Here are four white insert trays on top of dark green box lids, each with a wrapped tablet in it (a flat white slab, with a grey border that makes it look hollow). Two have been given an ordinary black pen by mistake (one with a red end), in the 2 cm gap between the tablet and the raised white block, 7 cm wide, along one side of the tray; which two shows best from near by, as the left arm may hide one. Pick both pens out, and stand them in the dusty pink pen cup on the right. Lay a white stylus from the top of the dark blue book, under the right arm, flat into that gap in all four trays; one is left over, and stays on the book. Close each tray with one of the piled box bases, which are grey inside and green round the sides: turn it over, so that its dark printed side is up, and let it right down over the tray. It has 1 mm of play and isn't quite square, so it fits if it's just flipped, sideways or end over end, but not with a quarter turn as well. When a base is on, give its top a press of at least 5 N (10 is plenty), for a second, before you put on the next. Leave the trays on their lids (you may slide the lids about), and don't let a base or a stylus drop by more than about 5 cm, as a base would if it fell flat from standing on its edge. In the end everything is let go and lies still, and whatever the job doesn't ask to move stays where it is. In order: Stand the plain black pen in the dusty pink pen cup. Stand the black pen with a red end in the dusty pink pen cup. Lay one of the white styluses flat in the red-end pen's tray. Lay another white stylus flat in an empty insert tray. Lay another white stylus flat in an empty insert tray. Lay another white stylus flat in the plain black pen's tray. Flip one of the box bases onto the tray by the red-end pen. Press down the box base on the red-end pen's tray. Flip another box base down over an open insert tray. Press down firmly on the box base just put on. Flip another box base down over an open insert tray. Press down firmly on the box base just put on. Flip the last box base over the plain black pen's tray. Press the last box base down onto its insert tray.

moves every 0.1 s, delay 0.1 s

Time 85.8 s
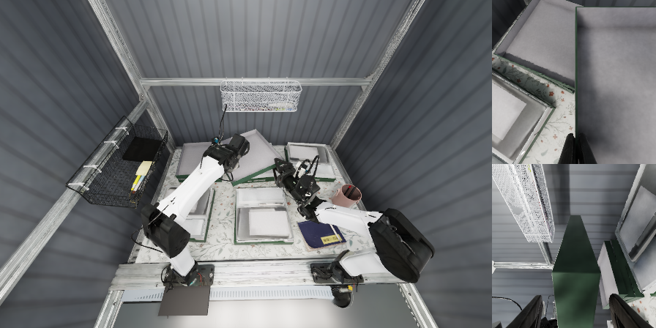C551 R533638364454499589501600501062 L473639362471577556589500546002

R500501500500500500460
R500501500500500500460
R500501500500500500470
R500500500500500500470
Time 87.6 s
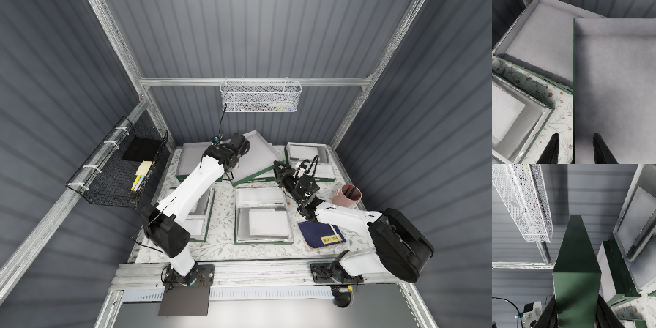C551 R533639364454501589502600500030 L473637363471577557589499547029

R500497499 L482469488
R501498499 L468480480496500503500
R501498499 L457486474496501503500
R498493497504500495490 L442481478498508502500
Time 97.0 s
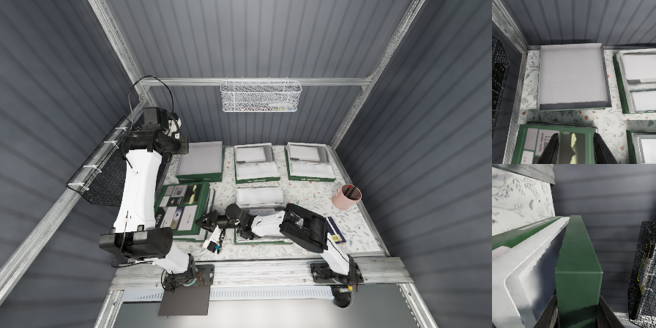C551 R447673307401516499484402508030 L434614368498575567600500503029

R499501491504497502490
R499500492504498502490
R499501491504498502490
R499500492503499502490
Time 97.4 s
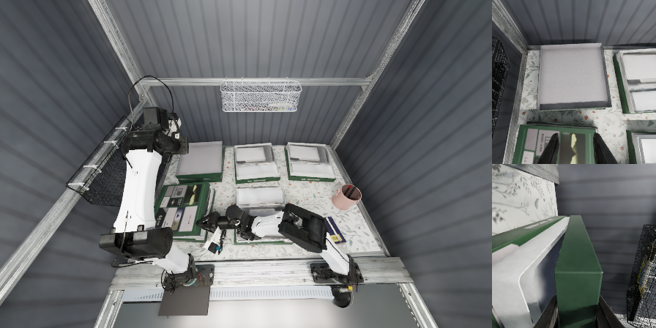C551 R447675306401516499484401504030 L434614368498575567600500503029

R500499493
R502498494
R505498495501500502490
R506497495
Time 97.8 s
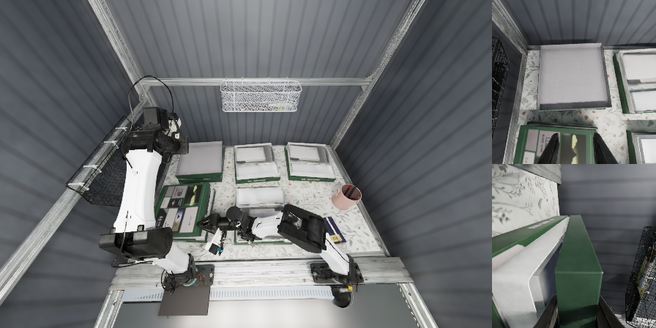C551 R448676306401516500484401502030 L434614368498575567600500503029

R507497496
R506497497
R505498498
R504499499
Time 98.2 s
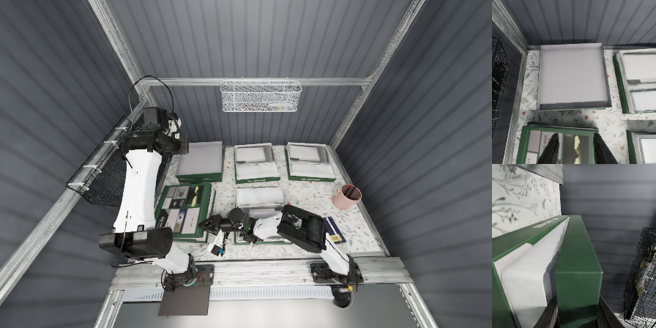C551 R450678305401515500485401501030 L434614368498575567600500503029

R504500499498500502490
R503500499
R503499500
R502499500
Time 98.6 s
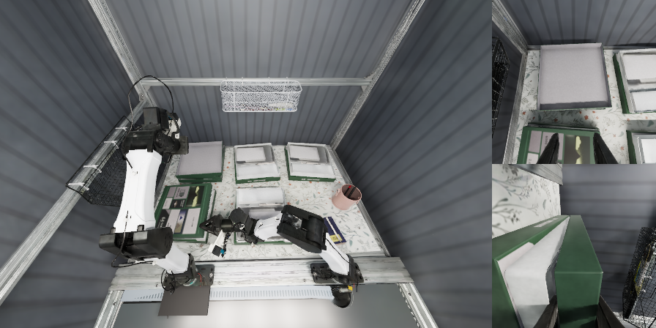C551 R451678305401514500486401500030 L434614368498575567600500503029

hold
hold
R503499499499500501514
R505500499499500501507
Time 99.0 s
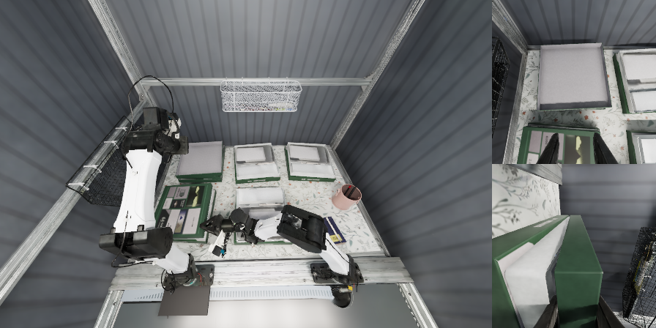C551 R451678305401514500486401501030 L434614368498575567600500503029

R507500498499500500506
R508504498
R509504498498500498500
R510504498498500497500
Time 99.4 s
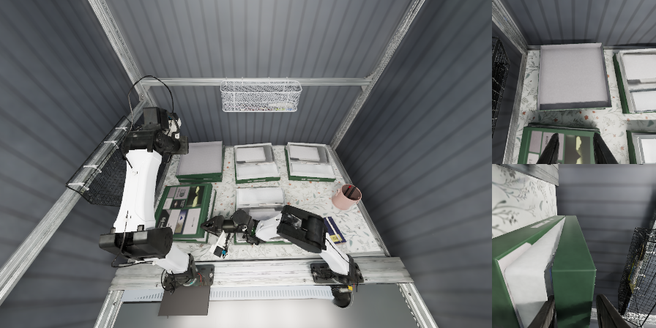C551 R452677304401510500490401500037 L434614368498575567600500503029

R510504497497500497500
R510504497497500496500
R511502497497500495500
R511500497497500495500
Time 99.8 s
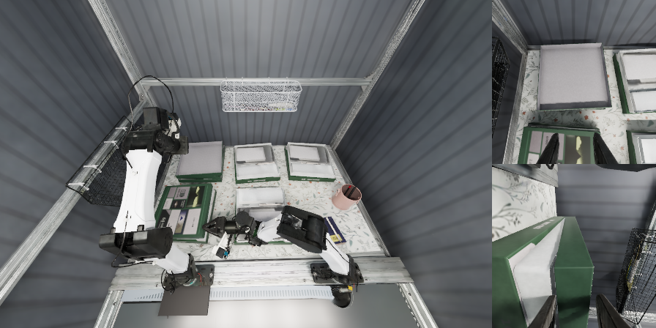C551 R454678303400509500491400499037 L434614368498575567600500503029

R507484499498500497500
R504468501
R505453502498501498500 L500510492497500500500
R508445503497502497500 L501520484493499499500
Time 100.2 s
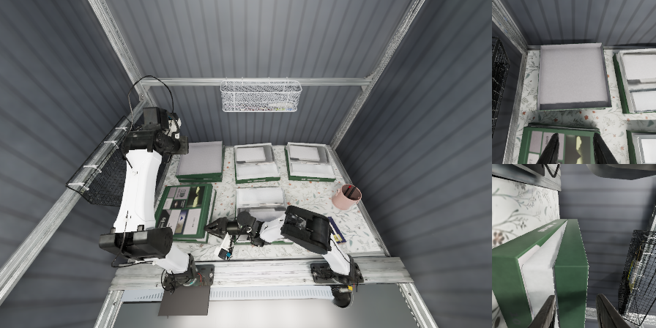C551 R456675302401511499489401500037 L434615368498575566600500503029

R523457506491505494500 L501536471488499499500
R538475510485508490500 L500544462486498499500
R557497515476513484500 L500554452483497499500
R568507519470516481500 L499558448481497499500
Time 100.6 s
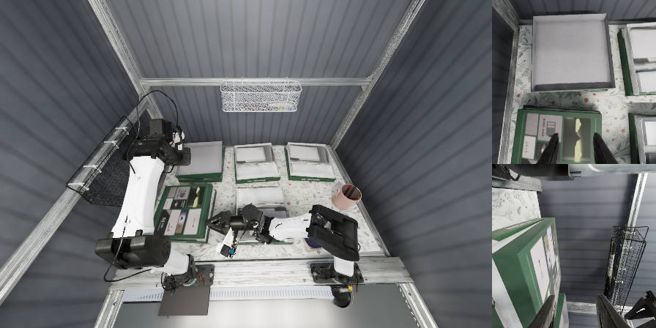C551 R466659303401513502487401508037 L435630356499585552600499503029

R578507521466518480500 L499561448480496499500
R582506521464520480500 L498562448480496500500
R586510520462521479500 L497562450481496500500
R588517515459520478500 L497560453482496500500
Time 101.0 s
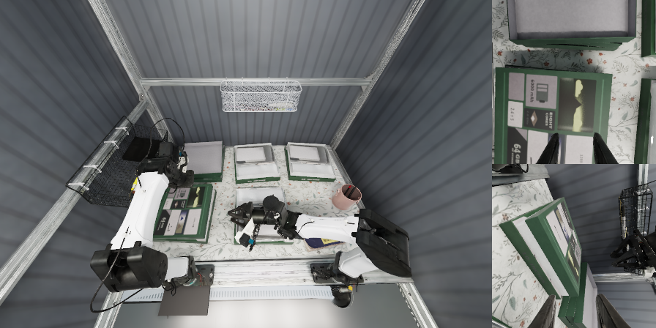C551 R487655310404526513480408535037 L436649341500594533600499505029

R589525509457518477500 L496552470488497500500
R591531504455517476500 L496546484494497501500
R591536498454516476500 L496533497
R590535494454515477500 L497523503502498501500
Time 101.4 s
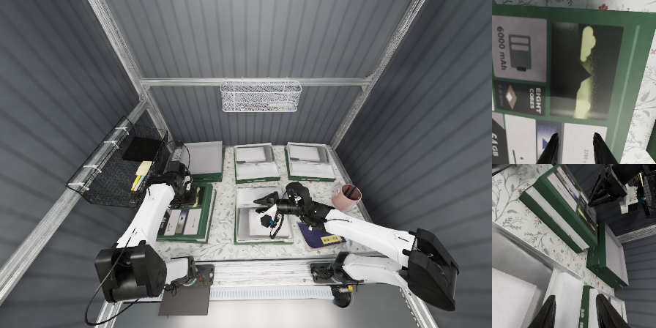C551 R517658321416550522479433571037 L436670328500599516600499507029

R588527492455515480500 L497509507504498501500
R587522489457514482500 L497502506503498501500
R582519484458512484500 L497500504
R576520480459510485500 L497500501
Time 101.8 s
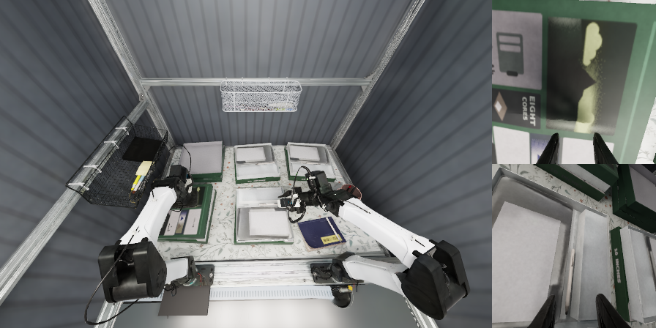C551 R542663328430568520488461591037 L436672330500598519600499507029

R558528476463506488500 L497500500
R543533474469504491500 L497500499
R521538472477500495500 L498500499
R507540475485499497500
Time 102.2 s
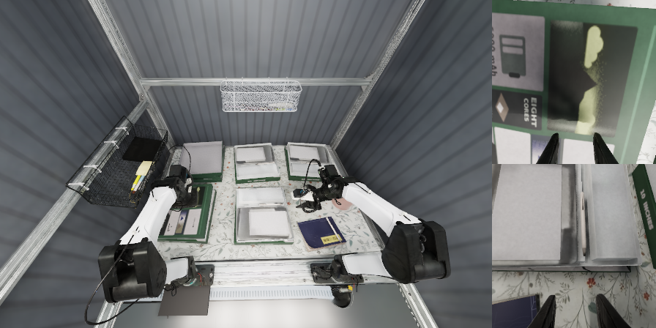C551 R560673330439579506497490599037 L435672330499598520600499508029

R500534478490498498500
R499526484493499498500
R499513490495499498500
R500506489495499498500
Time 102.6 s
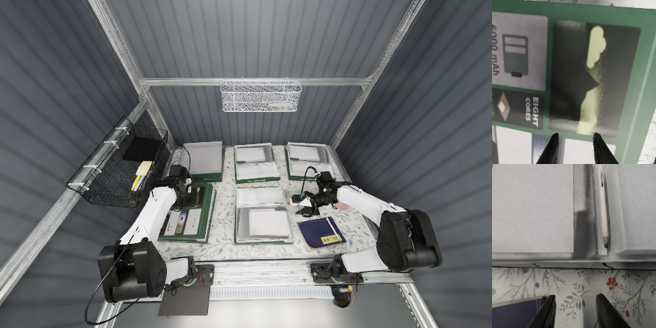C551 R561683327440580502496495600037 L435672330499598519600500509029

R501503487494500498500
R502503485492500498500
R502503483491500498500
R502503482491500498500
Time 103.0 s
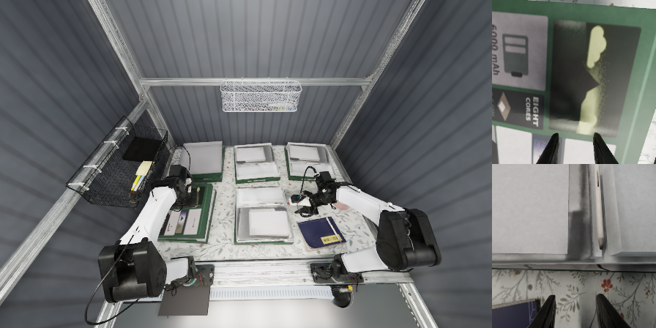C551 R561683328440580503496493600037 L435672330499598519600500509029

R502502483491500498500
R502502484492500499500
R502501488494500499500
R501501492496500500500
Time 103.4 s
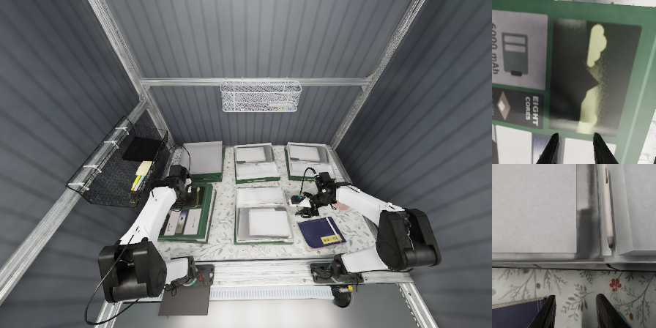C551 R561684325441581499496498600037 L435672330499598519600500509029

R501500495
hold
hold
hold
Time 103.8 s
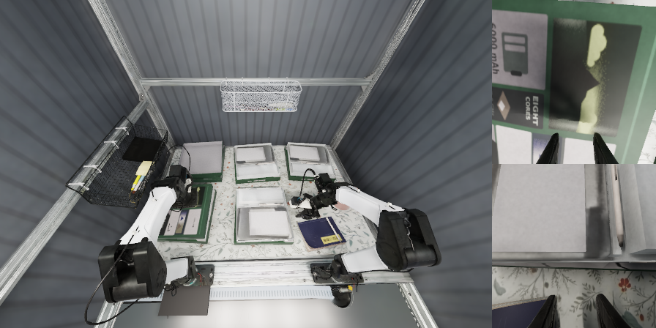C551 R561684323442581496496501600037 L435672330499598519600500509029

R500499502
R500499502
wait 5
L504505500
L507509500
L506513500
L504516500
L502515499
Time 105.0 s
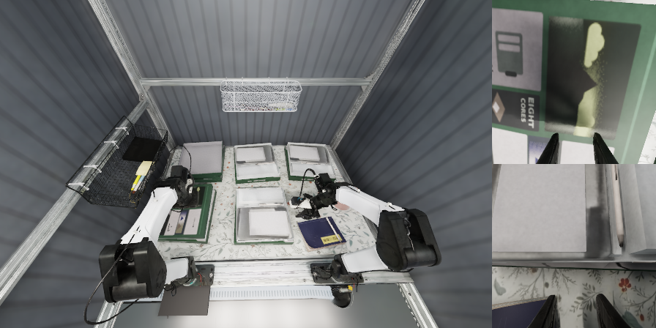C551 R561684323442581496496501600037 L436674330499598519600499509029

L502513499
L502513497
L503512495
L503513494
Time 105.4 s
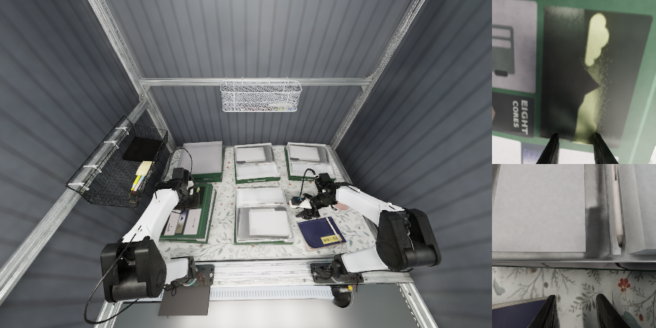C551 R561684323442581497496501600037 L436676329499598519600499510029

L503513492
L503513492
L503512493
L504513492
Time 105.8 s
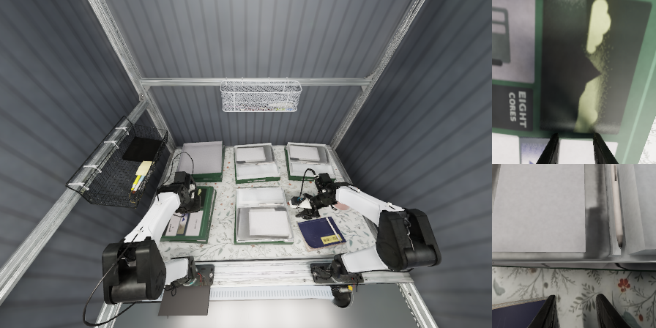C551 R561684323441581497496501600037 L437680326499598517600499510029

L504514492
L504518489
L505523486
L505523487497501499500
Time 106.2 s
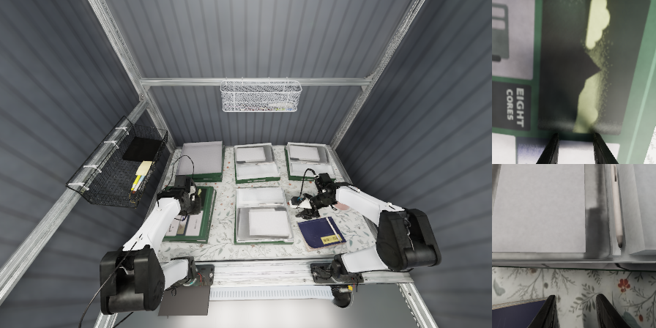C551 R561684323441581497495501600037 L437681326497597523600500510029

L505522487495501499500
L505522487493501499500
L505522487492501499500
L505523487492501499500
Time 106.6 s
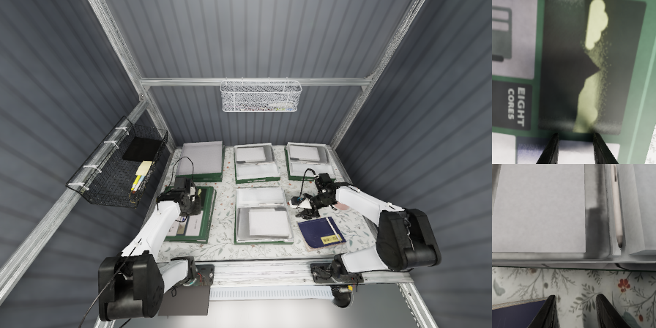C551 R561684323441581497495501600037 L437681326497597526600501510029

L505522487492501499500
L505522487493501499500
L505522487493501498500
L505522487493501498500
L505522487492501498500
L504522487492501499500
L504523487492501499500
L500511500493501499500
L497500513493501499500
L497485514494501499500
L498473514
L495468509
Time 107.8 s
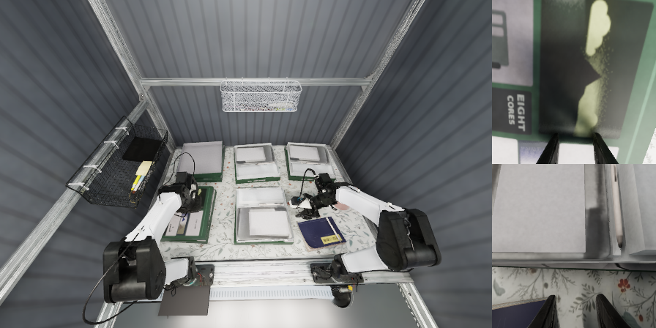C551 R561684323441581497495501600037 L437679328497598519600501509029

L492470501
L494483495
L498492494498502499500
L502497495498502498500
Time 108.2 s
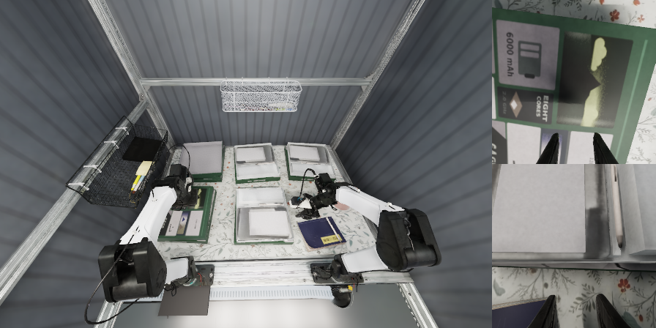C551 R561684323441581497495501600037 L434671330496598520599502510029

L502498497
L502497499
L502497501
L501497501
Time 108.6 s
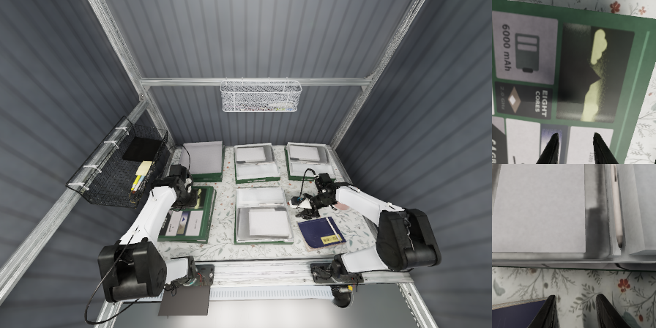C551 R561684323441581497495501600037 L435671329497598518600501510029

L501497501
hold
hold
hold
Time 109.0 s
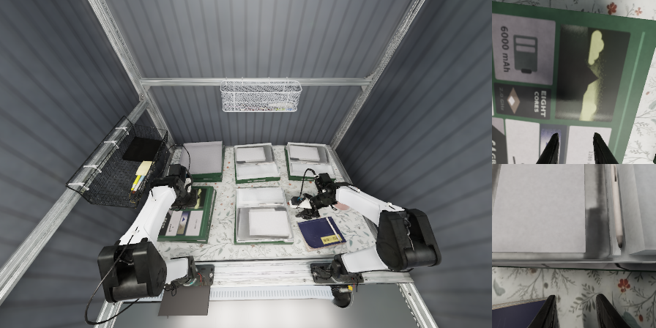C551 R561684323441581497495501600037 L435671330498598519600500509029

hold
hold
hold
hold
R496509500500502500513 L500497507502494502500
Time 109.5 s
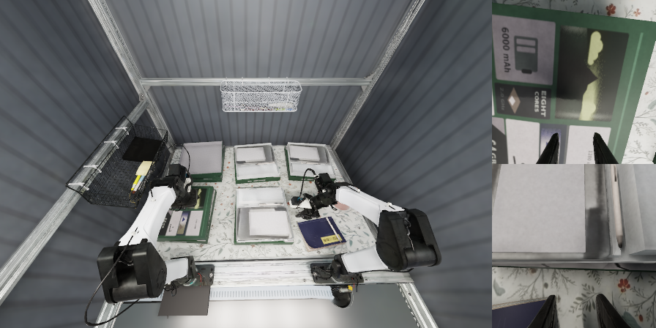C551 R561684323441581497495501600037 L435670330498598519600500509029

R492518501500504500513 L500494514504488503500
R490526500500506500508 L500488526507476506500
R488530498499506500500 L500486535508467508500
R488524500499506500500 L498484544510457510500
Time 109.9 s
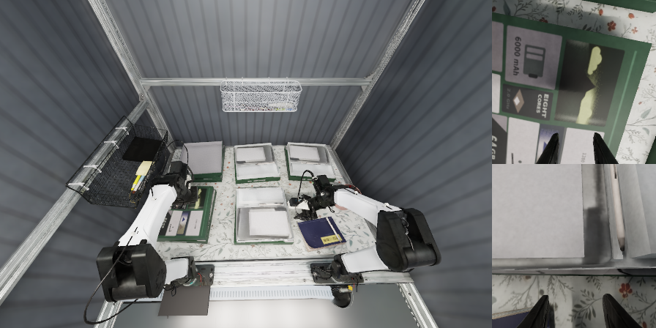C551 R558689323441580500498499600050 L436666335493597524597502523029

R487517502499505499500 L494485547511450511500
R484511502499504499500 L492487547512445513500
R483510500499503499500 L490490545512443513500
R481511498498503498500 L490498541512442514500
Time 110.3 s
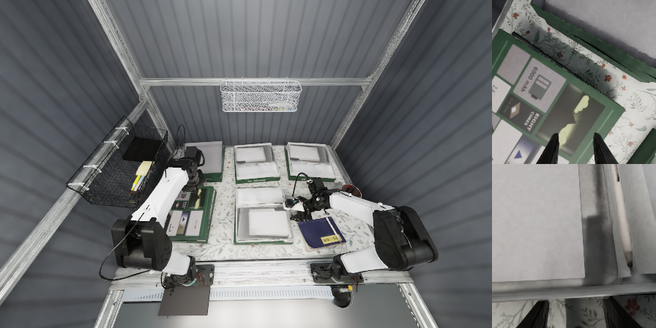C551 R555690324440580501501499600050 L438660351476593528581504558029

R476511497498502498500 L489503538511442515500
R500500500500500500500 L500500500500500500500
R500500500 L500500500500500500500
R506502499 L500497490498505500500
